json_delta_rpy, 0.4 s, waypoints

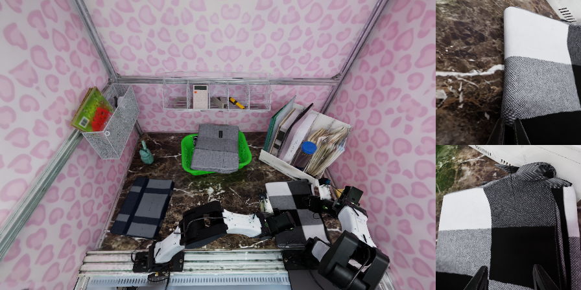R 226 -360 70, 60 26 -75, 3 -95 -31, 45. L 192 -189 28, 64 -36 -68, -1 -89 46, 9. Camera -122 60 882, 65 0 -76, -1 -100 -1

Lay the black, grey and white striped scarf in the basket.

{"right": {"position": {"x": 0.3, "y": -2.0, "z": 2.2}, "rotation": {"roll": -0.9, "pitch": 0.0, "yaw": -0.2}, "grip": 0.50}, "left": {"position": {"x": 0.2, "y": -8.3, "z": -0.8}, "rotation": {"roll": -0.8, "pitch": 0.0, "yaw": -0.8}, "grip": 0.01}}
